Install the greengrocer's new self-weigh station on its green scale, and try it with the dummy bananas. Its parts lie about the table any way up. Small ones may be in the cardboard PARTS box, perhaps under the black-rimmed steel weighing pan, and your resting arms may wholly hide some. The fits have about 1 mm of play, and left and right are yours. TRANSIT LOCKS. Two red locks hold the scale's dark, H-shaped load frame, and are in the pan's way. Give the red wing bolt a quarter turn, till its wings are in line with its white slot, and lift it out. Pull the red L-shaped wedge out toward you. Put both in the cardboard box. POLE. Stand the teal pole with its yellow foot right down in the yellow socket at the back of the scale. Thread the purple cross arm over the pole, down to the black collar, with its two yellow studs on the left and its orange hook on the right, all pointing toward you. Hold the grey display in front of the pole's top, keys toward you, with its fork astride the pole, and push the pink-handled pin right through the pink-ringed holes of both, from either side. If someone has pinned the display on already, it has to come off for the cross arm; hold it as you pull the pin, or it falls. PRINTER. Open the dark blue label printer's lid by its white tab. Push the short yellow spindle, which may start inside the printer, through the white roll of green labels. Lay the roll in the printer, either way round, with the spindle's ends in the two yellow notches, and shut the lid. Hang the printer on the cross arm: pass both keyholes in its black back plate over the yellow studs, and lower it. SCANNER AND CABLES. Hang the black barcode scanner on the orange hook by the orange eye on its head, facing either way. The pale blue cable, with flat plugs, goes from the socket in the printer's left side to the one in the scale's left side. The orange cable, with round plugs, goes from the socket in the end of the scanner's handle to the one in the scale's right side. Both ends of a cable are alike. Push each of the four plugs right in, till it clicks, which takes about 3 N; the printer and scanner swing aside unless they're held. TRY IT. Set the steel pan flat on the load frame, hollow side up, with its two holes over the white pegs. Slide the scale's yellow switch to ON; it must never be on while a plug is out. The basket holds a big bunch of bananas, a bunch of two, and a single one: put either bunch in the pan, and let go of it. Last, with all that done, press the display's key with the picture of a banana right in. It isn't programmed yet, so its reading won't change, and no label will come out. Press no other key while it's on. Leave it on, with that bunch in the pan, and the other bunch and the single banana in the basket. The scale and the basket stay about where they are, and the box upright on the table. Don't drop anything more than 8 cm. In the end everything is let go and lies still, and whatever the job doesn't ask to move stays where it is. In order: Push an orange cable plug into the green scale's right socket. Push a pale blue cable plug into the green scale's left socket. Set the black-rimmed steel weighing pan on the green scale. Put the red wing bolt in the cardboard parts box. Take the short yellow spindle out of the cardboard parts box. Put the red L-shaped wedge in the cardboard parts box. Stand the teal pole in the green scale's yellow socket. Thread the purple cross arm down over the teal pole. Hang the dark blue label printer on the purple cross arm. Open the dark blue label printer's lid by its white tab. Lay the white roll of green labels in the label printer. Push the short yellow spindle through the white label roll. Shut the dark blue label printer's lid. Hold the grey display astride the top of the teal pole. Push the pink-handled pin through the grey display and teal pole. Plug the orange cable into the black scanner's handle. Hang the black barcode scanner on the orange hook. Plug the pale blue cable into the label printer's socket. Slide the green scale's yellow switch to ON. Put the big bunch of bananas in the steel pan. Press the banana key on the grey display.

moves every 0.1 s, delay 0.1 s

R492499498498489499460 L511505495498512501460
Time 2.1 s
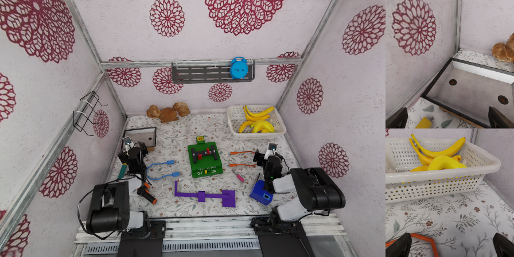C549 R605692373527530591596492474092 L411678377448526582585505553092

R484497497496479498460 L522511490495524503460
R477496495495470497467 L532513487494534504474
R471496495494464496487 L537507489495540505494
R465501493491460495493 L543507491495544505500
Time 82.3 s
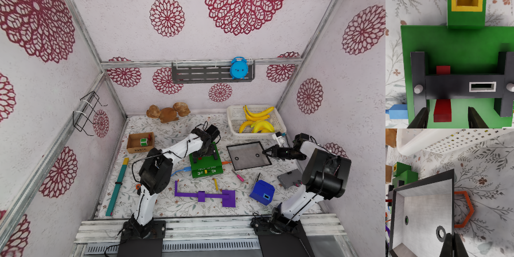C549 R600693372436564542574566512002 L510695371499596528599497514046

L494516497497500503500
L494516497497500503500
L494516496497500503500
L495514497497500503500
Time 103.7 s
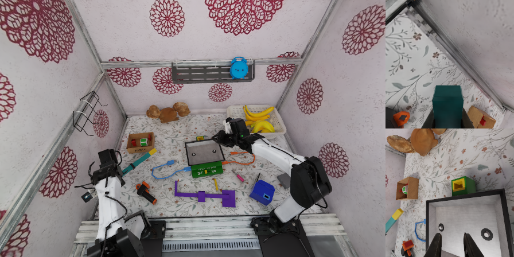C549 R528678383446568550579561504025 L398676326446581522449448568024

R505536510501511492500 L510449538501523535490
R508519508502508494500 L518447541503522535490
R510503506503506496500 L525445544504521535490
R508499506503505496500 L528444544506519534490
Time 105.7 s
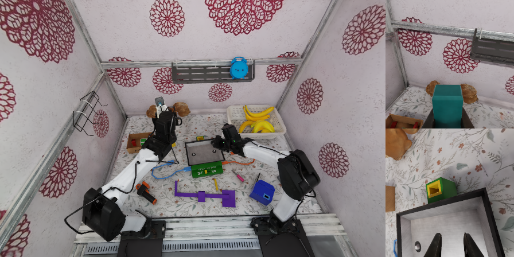C549 R530688385456572554584554496025 L467619393478509597597497523024

R500497501 L569478528507505504490
R500497501 L566481526507501500490
R499497501 L559484524507497498490
R499497501 L554486523507495497490
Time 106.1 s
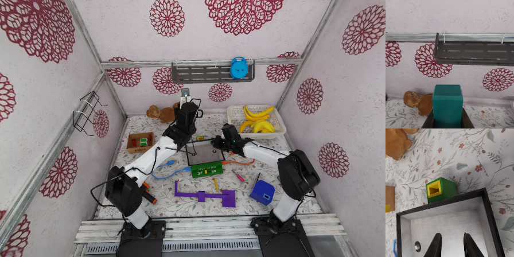C549 R530688386456572554584554496025 L495616403489507599599504510024

R499497501 L542494517506494498490
R500497501 L532502513504494498490
R500497501 L516513506504494498490
R500497501 L506517502504494498490
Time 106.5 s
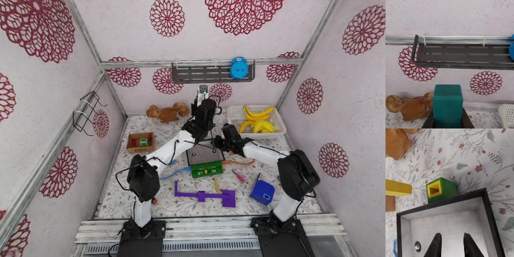C549 R530688386456572555584554496025 L510619408489506599599505511024

R499498501 L500510500505495497490
L498504501505495496490
L498496501506496496490
L499494501506497496490
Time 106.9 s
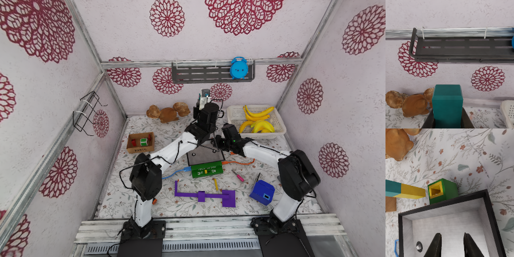C549 R530687386456571555584554496025 L509622408487506599599505513024

L499495501506497496490
L499497501505497497490
L500498501504497497490
L501498501503498498490
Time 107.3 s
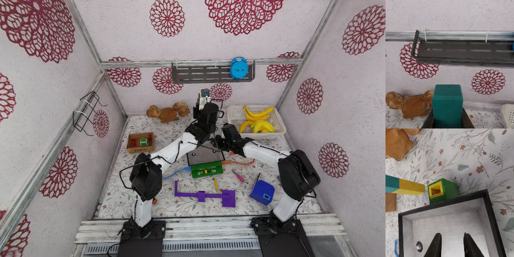C549 R530687386456571555584554496025 L509621408485504599599503514024

hold
hold
hold
hold
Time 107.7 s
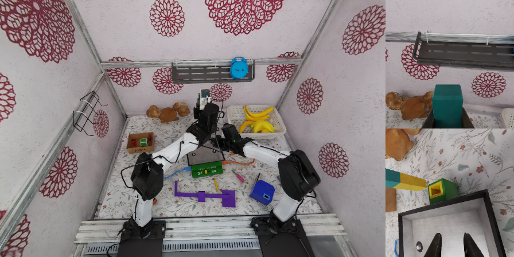C549 R530687386456571555584554496025 L509621408484502599599502516024

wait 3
L501505499
L501508499
L501511498
L501509498
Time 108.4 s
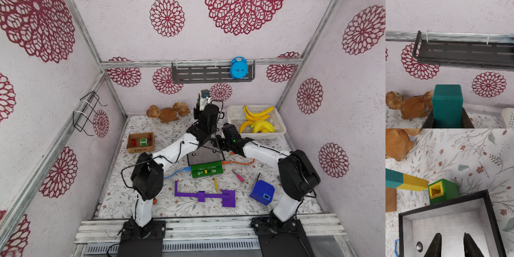C549 R530687386456571555584555496025 L509623408484502599599502516024

L501504498
L501502497
L500503497
L500504497
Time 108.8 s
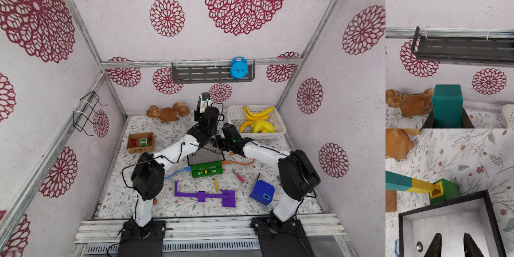C549 R530687386456571555584555496025 L510626408484503599599503516024

L499500498
L499496498
L499495498
L499495498
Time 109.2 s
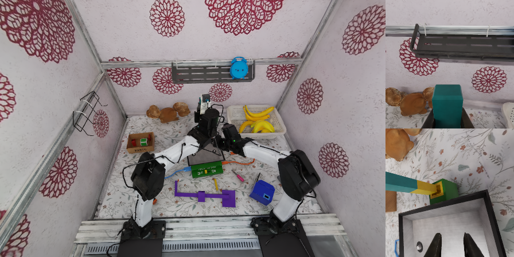C549 R530687386456571555584555496025 L510627407484503599599503516024

L499496498
L499496498
L499497499
L498497499
L498497499
L499497499
L499496499
